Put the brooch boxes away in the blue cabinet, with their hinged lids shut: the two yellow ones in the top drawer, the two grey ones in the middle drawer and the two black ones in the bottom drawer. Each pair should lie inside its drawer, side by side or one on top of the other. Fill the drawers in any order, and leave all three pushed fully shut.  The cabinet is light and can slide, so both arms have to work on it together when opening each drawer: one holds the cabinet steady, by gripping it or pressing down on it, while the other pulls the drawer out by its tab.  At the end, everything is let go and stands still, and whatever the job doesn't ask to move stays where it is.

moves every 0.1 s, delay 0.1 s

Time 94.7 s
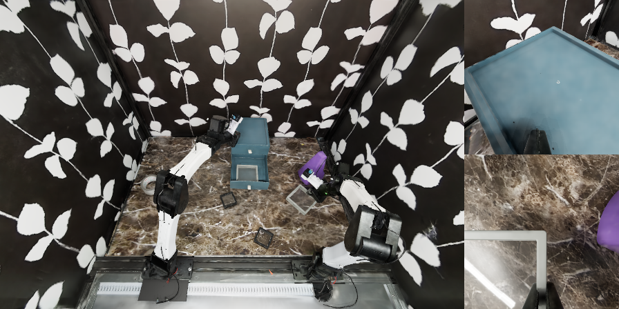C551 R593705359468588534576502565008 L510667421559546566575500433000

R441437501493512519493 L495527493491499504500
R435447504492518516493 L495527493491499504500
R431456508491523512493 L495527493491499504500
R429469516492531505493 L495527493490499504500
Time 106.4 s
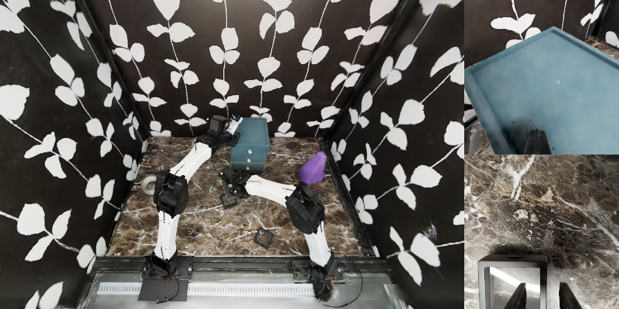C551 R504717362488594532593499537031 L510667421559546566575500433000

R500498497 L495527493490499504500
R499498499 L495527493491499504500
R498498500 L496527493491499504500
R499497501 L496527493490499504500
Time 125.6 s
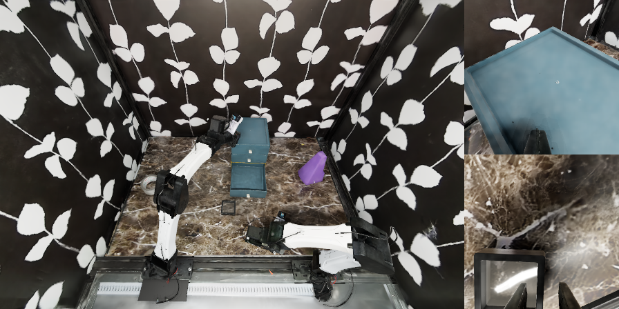C551 R546717308517594530589499455030 L511667421559546566574500433000

L494527493490499505500
L494527493490499504500
L494527493490499504500
L494527493490499504500
L494527493490499504500
L494527493490499504500
L494527493490499504500
L494527493490499504500
L494527493490499504500
L494527493490499504500
L494527493490499504500
L494527493490499504500
L494527493490499504500
L494527493490499505500
R499507499500502500500 L494527493490499504500
R498513499500504500500 L494527493490499504500
R498518499500504500500 L494527493490499504500
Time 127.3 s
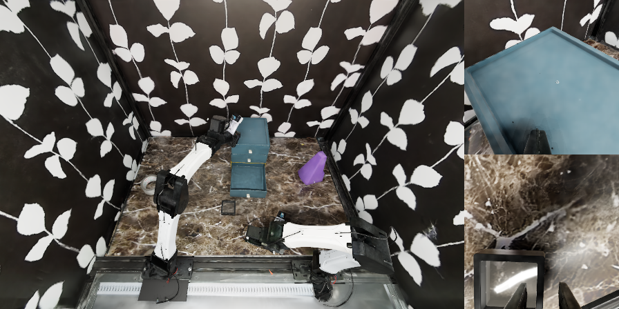C551 R546718308517594530589498455030 L511667421559546566574500433000

R498519499501503501500 L494527493490499504500
R501518498498502501500 L494527493490499504500
R503517496496502500500 L494527493490499504500
R503516495494502499500 L494527493490499504500
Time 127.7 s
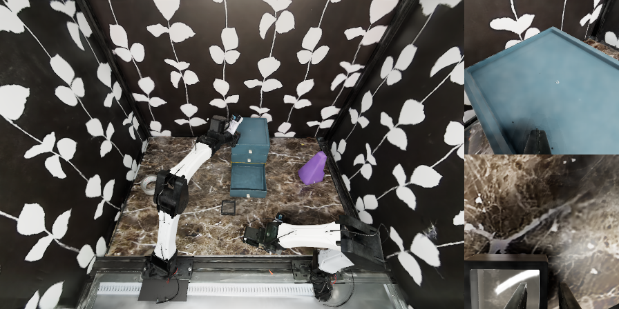C551 R545722308519594528588497452030 L511667421559546566574500433000

R504516495494501498500 L494527493490499504500
R504514495494500498470 L494527493490499504500
R505514494494500498470 L494527493490499504500
R508515492494499497487 L494527493490499505500
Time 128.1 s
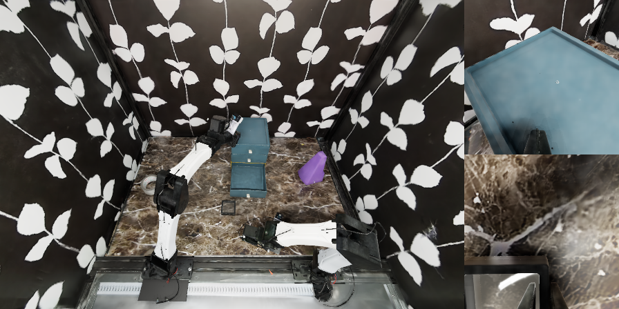C551 R544723309518595527587497451011 L511667421559546566574500433000

R509515491494499497494 L494527493490499504500
R507507494499499498494 L494527493490499504500
R505498497504498500494 L494527493490499504500
R506483496504499500494 L494527493490499504500
R506468497503499500494 L494527493490499504500
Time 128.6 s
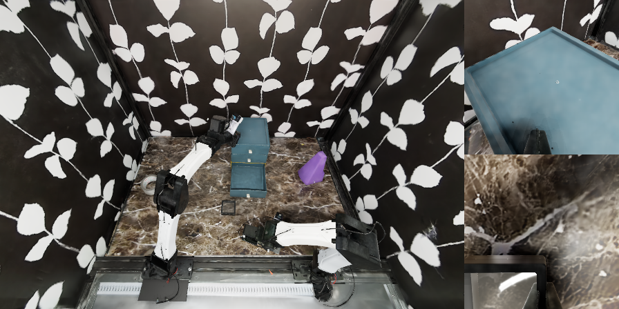C551 R544723309518595527587497451007 L511667421559546566574500433000

R506463499503500500494 L494527493490499504500
R504465500 L494527493490499504500
R508480499502500498494 L494527493490499505500
R510490499502500496494 L494527493490499504500
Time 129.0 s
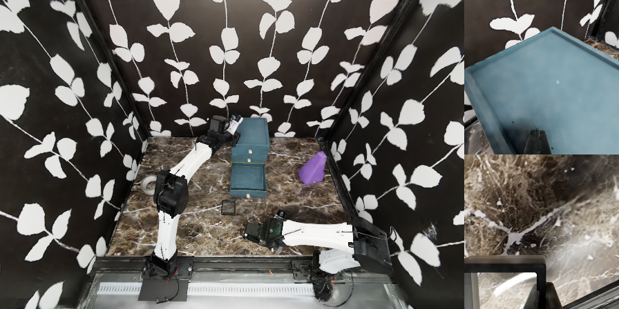C551 R543713309515595528587500451007 L511667421559546566574500433000

R508495499502499497494 L494527493490499504500
R504496500 L494527493490499504500
R502496501503499500494 L494527493490499504500
R501496501503499500494 L494527493490499505500
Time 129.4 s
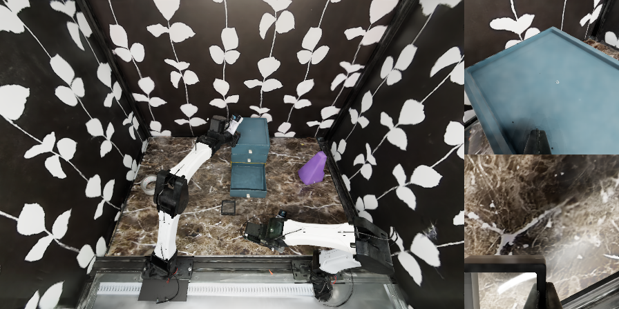C551 R545713308518595527587497451007 L511667421559546566574500433000

R501496502 L494527493490499504500
R501498502 L494527493490499504500
L494527493490499504500
L494527493490499505500
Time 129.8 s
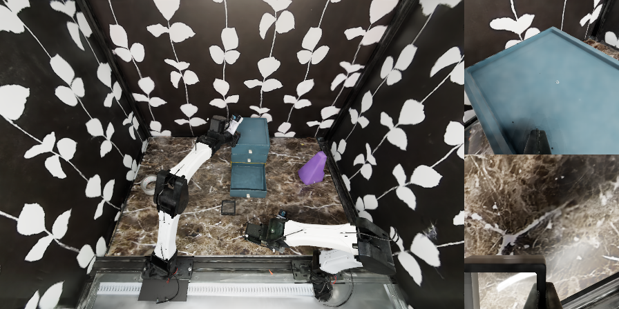C551 R545712308518594529588498452007 L511667421559546566574500433000

L494527493490499504500
L494527493490499504500
L494527493490499504500
R498496510500499501494 L494527493490499504500
R496491520501497501494 L494527493490499504500
R492482541501494502494 L494527493490499504500
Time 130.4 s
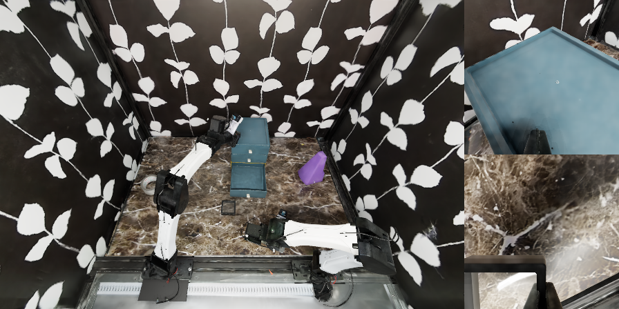C551 R546711309518594530588499452007 L511667421559546566574500433000

R488475558502490503494 L494527493490499504500
R485472571503486503494 L494527493490499504500
R483473575503482501494 L494527493490499504500
R481477577502480500494 L494527493490499504500
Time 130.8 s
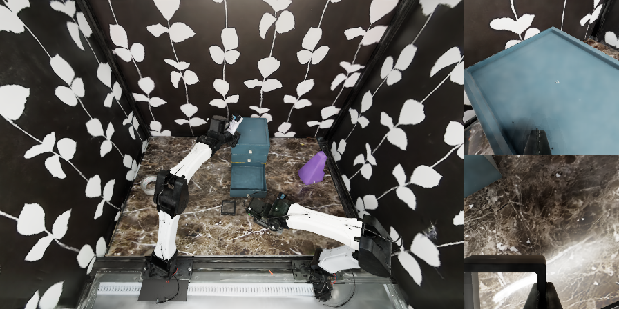C551 R544703327513594532588504453007 L511667421559546566574500433000

R480479579501479500494 L494527493490499504500
R479486580499478500494 L494527493490499504500
R478491579498477500494 L494527493490499504500
R478501575497477500494 L494527493490499504500
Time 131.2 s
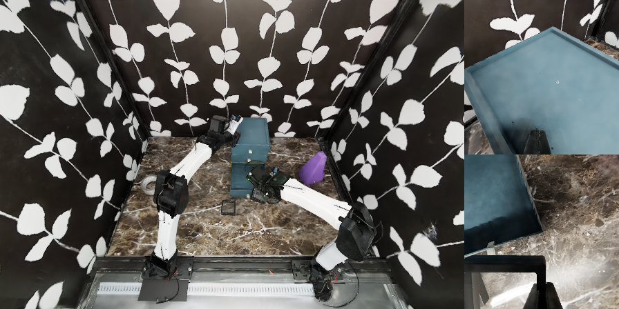C551 R541695352511593536594503465007 L511667421559546566574500433000

R478507571496477499494 L494527493490499505500
R481514557496478499494 L494527493490499504500
R483518546497479499494 L494527493490499504500
R487525529497482499494 L494527493490499504500
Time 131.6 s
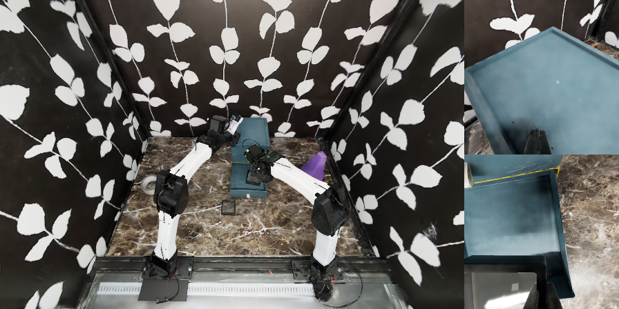C551 R536696374508594534598499481007 L511667421559546566574500433000

R488527522498486500494 L494527493490499504500
R489533516499490502494 L494527493490499504500
R490537514500493504494 L494527493490499504500
R493543511500496504494 L495527493490499504500
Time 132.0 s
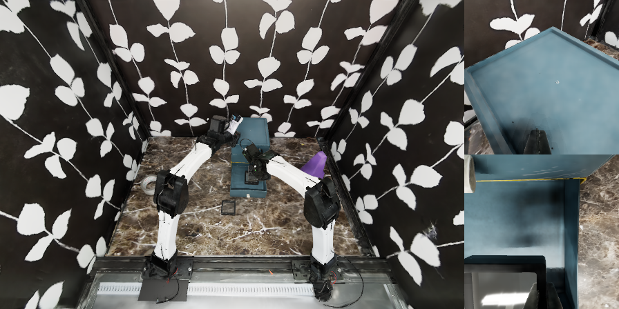C551 R535703378507594533600495492007 L511667421559546566574500433000

R494548510500497504494 L494527493490499505500
R493543510500497504494 L494527493490499504500
R492537510501497505494 L494527493490499504500
R492524511502498505494 L494527493490499504500
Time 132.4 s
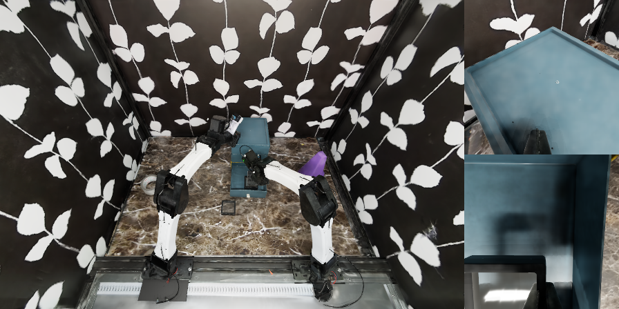C551 R535714378508595531600494494007 L511667421559546566574500433000

R493516510502498505494 L494527493490499504500
R494512509501498504494 L494527493490499504500
R495512507500498504494 L494527493490499504500
R496512505499498503494 L494527493490499505500
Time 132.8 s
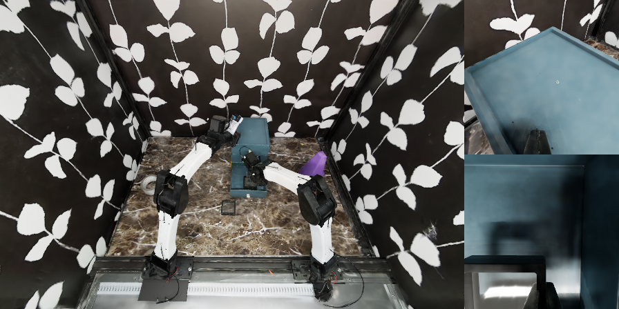C551 R534716379506594534600496494007 L511667421559546566574500433000

R497512505499498503494 L494527493490499504500
R498511504499498502494 L494527493490499504500
R498508502 L494527493490499504500
R498503501 L494527493490499505500
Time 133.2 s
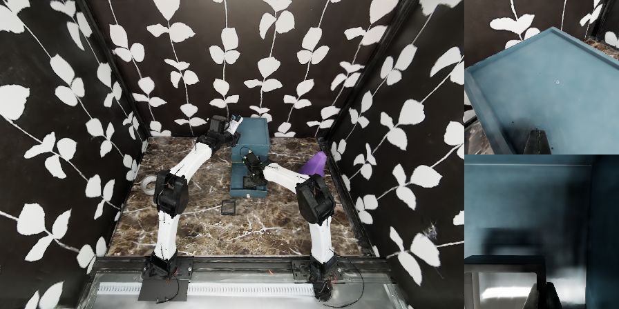C551 R534719380504594533600497495007 L511667421559546566574500433000

L494527493490499504500
L494527493490499504500
L494527493490499504500
L494527493490499504500
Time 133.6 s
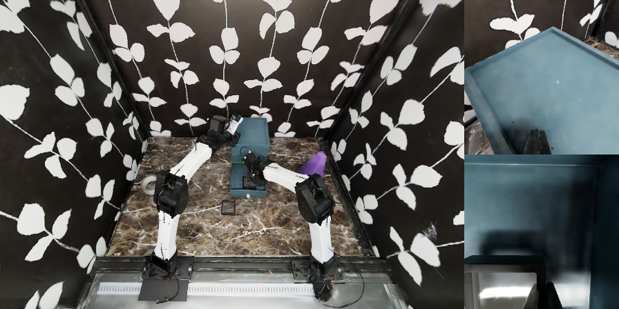C551 R533719380503594533600498496007 L511667421559546566574500433000

L494527493490499504500
R501500499499501500514 L494527493490499504500
R501499499500501500511 L495527493490499504500
R501499499500501500509 L494527493490499504500
R501499499 L494527493490499504500
R501499500 L494527493490499504500
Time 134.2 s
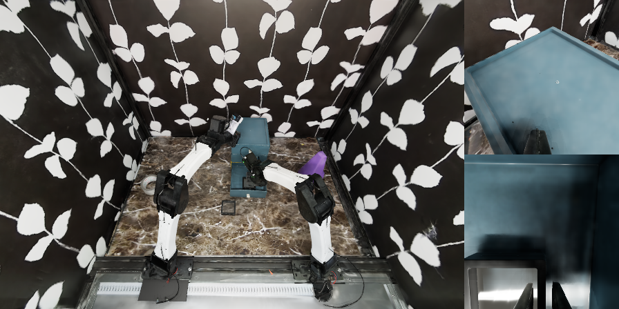C551 R533720380503594533600498496018 L511667421559546566574500433000

L494527493490499505500
R500491500 L494527493490499504500
R500483500 L494527493490499504500
R500469500 L494527493490499504500
R498456503 L494527493490499504500
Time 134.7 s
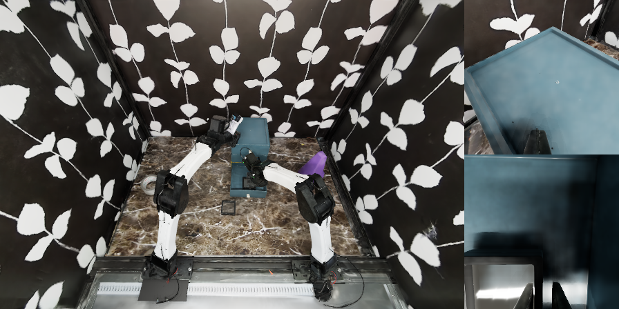C551 R534719379504595531600497496018 L511667421559546566574500433000

R498445503502501502500 L494527493490499504500
R499439501503501502500 L494527493490499505500
R497446491505504504512 L494527493490499504500
R495456481506507506512 L494527493490499504500
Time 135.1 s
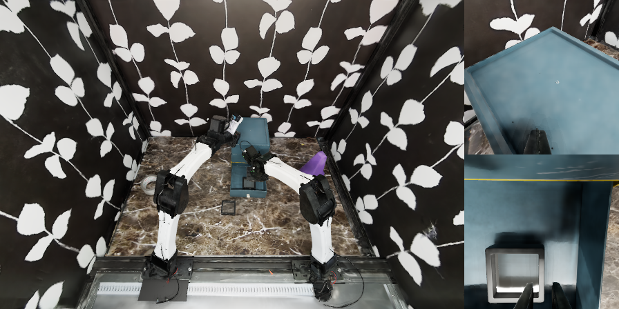C551 R533708381504595532600498495020 L511667421559546566574500433000

R486467466507508505507 L494527493490499505500
R476475454508507504500 L494527493490499504500
R462486445509504501500 L494527493490499504500
R455493442510503500500 L494527493490499504500
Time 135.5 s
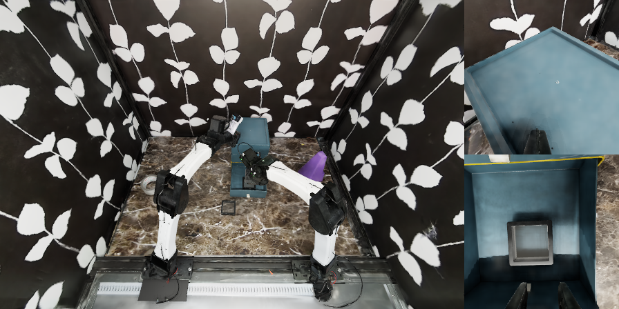C551 R528700369501593536600502492029 L511667421559546566574500433000

R452509450511502499500 L494527493490499504500
R453523458511502499500 L494527493490499504500
R463532474511502499500 L494527493490499504500
R470541486510502498500 L494527493490499504500
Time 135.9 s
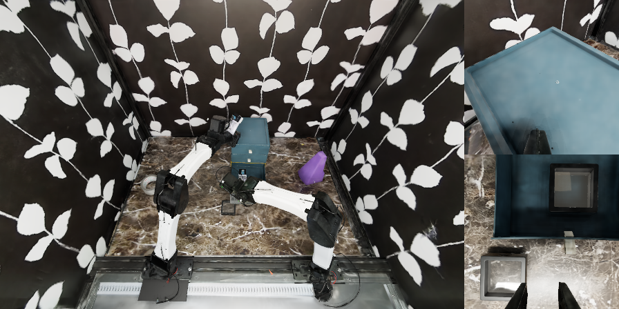C551 R511704350501591542600500498029 L511667421559546566574500433000

R483537497508503498500 L494527493490499504500
R490527504507504500500 L494527493490499504500
R494511507507503502500 L494527493490499504500
R496502507506503502500 L494527493490499504500
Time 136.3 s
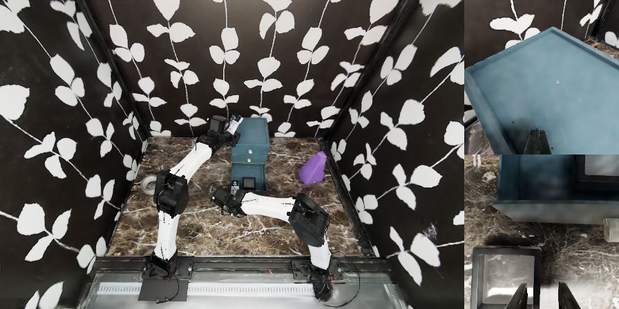C551 R507717346505589545600496497029 L511667421559546566574500433000

R497499506505502501500 L495527493490499504500
R498498504504501500500 L494527493490499504500
R498499503503501500500 L494527493490499504500
R499499503503501500500 L494527493490499504500
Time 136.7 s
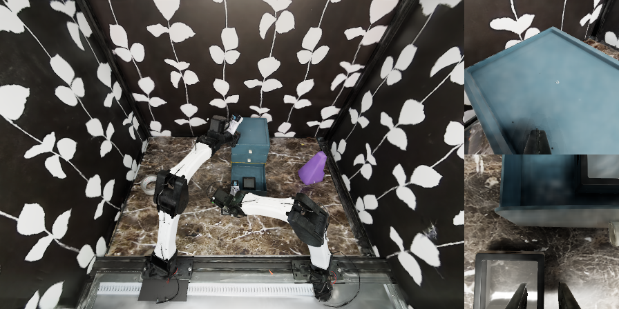C551 R506717347503588547600498496029 L511667421559546566574500433000

R499500502 L494527493490499505500
L494527493490499504500
L494527493490499504500
L494527493490499504500
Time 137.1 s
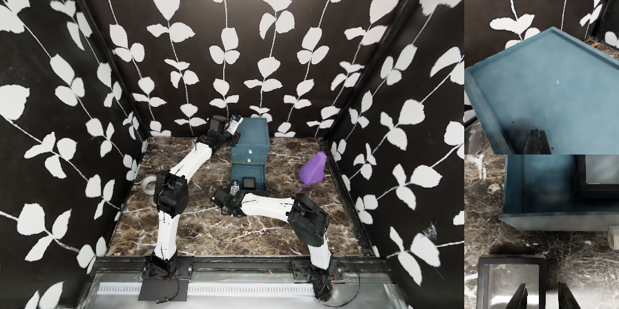C551 R506717348504587549600499495029 L511667421559546566574500433000

L494527493490499504500
L494527493490499504500
L494527493490499505500
L494527493490499504500
R501506499 L494527493490499504500
R500512498 L494527493490499504500
R500517498 L494527493490499504500
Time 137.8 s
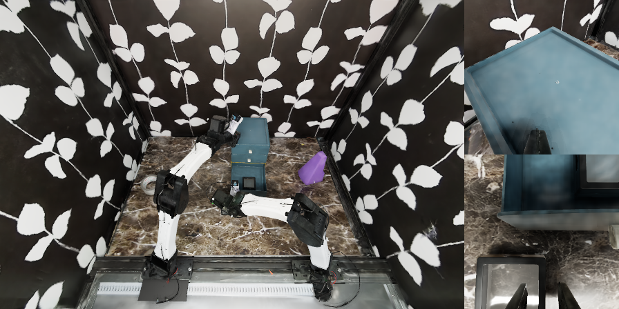C551 R506718348504587549600498495029 L511667421559546566574500433000

R499518498 L494527493490499505500
R499518498498500500500 L495527493490499504500
R498517497496500499500 L494527493490499504500
R499518496494499498500 L494527493490499505500
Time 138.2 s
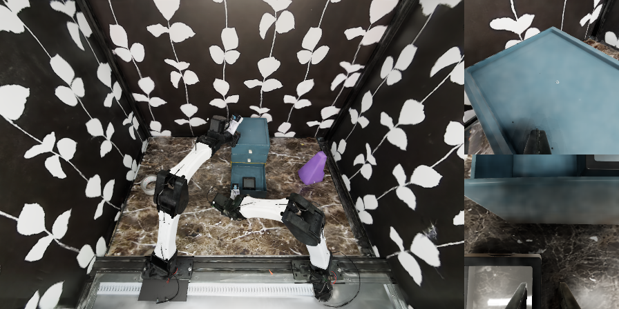C551 R507723347505587548600496495029 L511667421559546566574500433000

R501524493492499497500 L494527493490499504500
R502525492491499497471 L494527493490499504500
R504526490490498497471 L494527493490499504500
R508527489489498495488 L494527493490499504500
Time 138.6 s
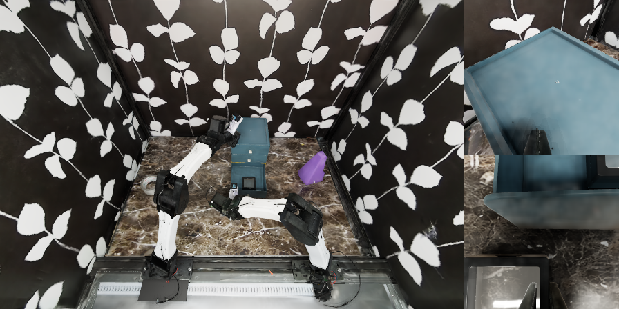C551 R504723348504586550600499495010 L511667421559546566574500433000

R509527487489498495494 L494527493490499504500
R507515491493499497494 L494527493490499504500
R505502494497500499494 L494527493490499504500
R505485495498500499494 L494527493490499504500
R505468496499500500494 L494527493490499504500
R505461496 L494527493490499504500
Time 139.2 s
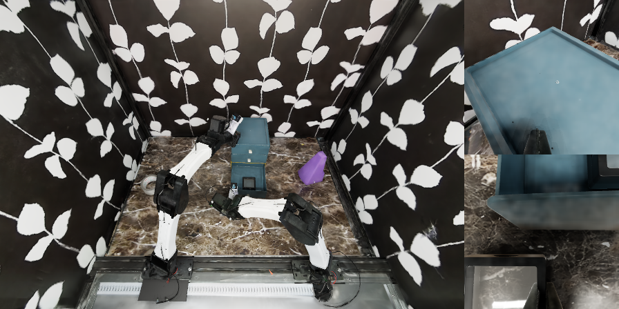C551 R504723348504587550600498495007 L511667421559546566574500433000

R502455498 L494527493490499504500
R497461501500500503494 L494527493490499504500
R497470501501500503494 L495527493490499504500
R499479500 L494527493490499504500
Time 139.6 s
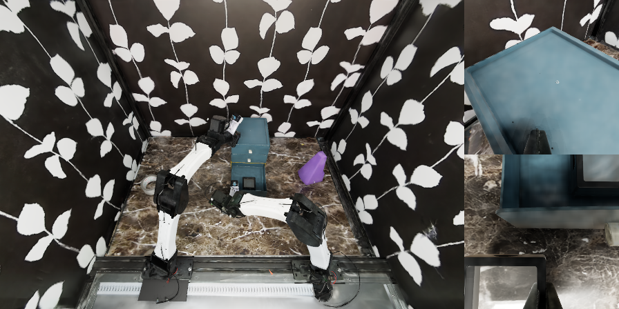C551 R506716347506587549600496495007 L511667421559546566574500433000

R499482500 L494527493490499504500
R497482501501500504494 L494527493490499504500
R496481501501500504494 L494527493490499504500
R496482501501500504494 L495527493490499504500
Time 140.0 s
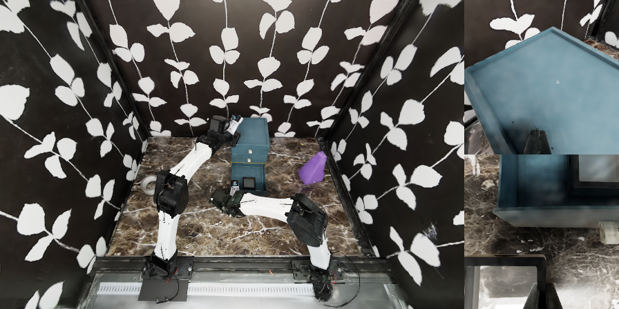C551 R507715347507587548600494495007 L511667421559546566574500433000

R496487501501500503494 L494527493490499505500
R497494501 L494527493490499504500
L494527493490499504500
R500503499 L494527493490499504500
